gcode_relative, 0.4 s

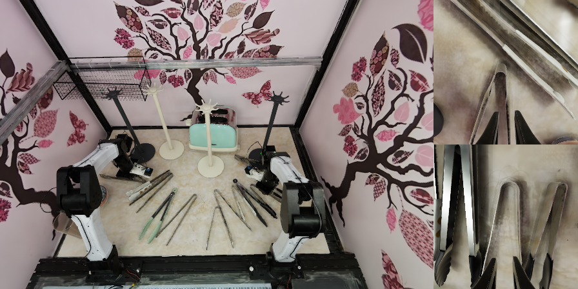R 293 -307 57, -2 0 -100, 73 -68 -1, 19. L 384 313 51, 0 0 -100, -98 18 0, 19. Camera -108 -95 883, 64 0 -77, -2 -100 -2

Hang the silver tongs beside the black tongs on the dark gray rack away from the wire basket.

T1 G91 G1 X8.4 Y-2.6 Z-7.2 A0.0 B0.0 C3.4 S20.1
T2 G91 G1 X0.0 Y0.0 Z0.0 A0.0 B0.0 C0.0 S18.6
